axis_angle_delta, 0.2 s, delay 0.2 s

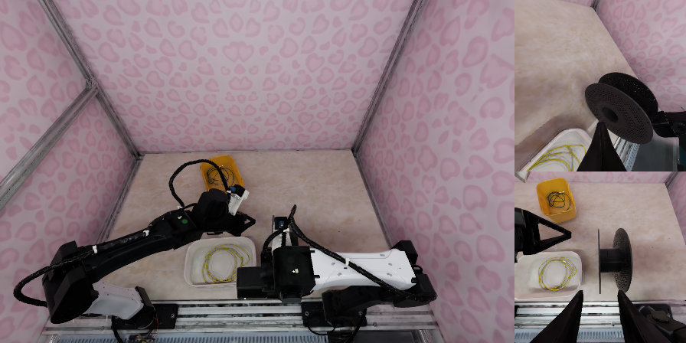R 114 -125 241, 66 -1 -75, -1 -100 1, 47. L 237 -46 189, 30 -76 -58, -57 -63 53, 0. Camera -134 -72 883, 65 1 -76, -1 -100 -2

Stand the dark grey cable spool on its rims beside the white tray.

done
